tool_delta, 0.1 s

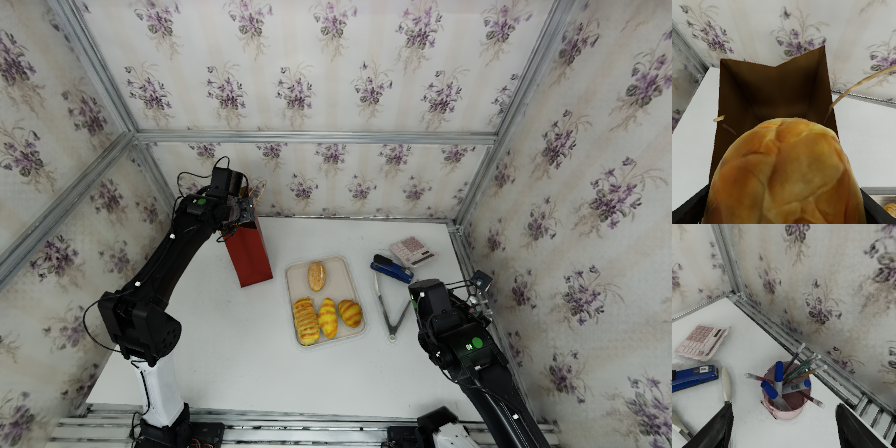R 297 595 312, 64 46 62, 70 0 -71, 70. L -293 597 606, -18 69 70, 98 3 22, 72. Camera 873, 1 73 68, 100 -1 0

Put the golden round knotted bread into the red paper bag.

R500500500500500500501 L503502507497504500517
